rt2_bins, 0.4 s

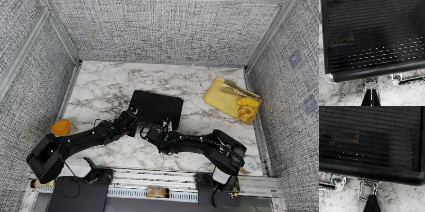R 217 -56 43, 56 -3 -83, -2 -100 3, 0. L 256 131 71, 54 -17 -83, -31 -95 -1, 0. Camera -139 -39 992, 49 3 -87, 5 -100 0

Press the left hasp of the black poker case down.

0 140 126 121 129 126 128 255 126 128 101 128 128 129 255
